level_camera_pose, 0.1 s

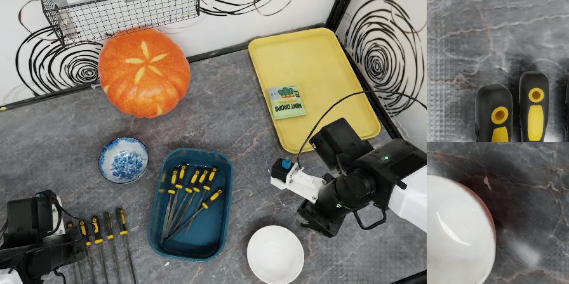R 177 633 134, -29 95 -11, 58 26 77, 25. L -309 720 98, -10 96 27, 95 1 32, 15. Camera 754, 0 90 43, 100 0 0
R544658284471595489558526577025 L423680275490596527595501532015

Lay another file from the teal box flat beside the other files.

R544658284471595489558526577026 L422682275490596527595501531000
